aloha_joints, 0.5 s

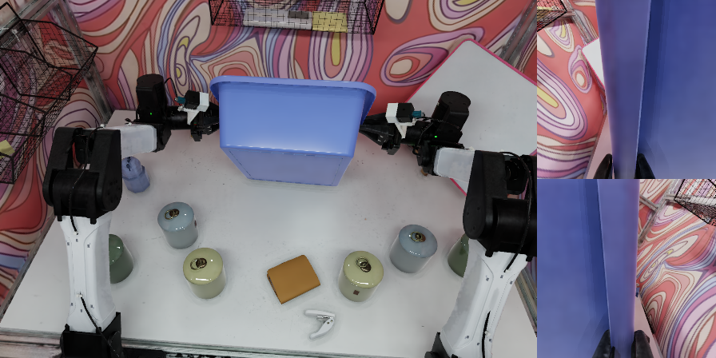R joints -4 121 79 40 -84 -31, 481 -173 219, 19 98 0, 86 -16 49, 13. L joints -1 128 90 29 82 37, 506 127 201, 12 -99 -2, -87 -9 -48, 13. Camera -123 -3 736, 64 4 -77, 6 -100 0
[-0.025, 2.237, 1.570, 0.513, 1.435, 0.652, 0.14, -0.070, 2.116, 1.386, 0.700, -1.472, -0.536, 0.14]

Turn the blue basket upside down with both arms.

[-0.013, 2.097, 1.408, 0.606, 1.465, 0.155, 0.00, -0.058, 2.024, 1.293, 0.675, -1.481, -0.128, 0.00]
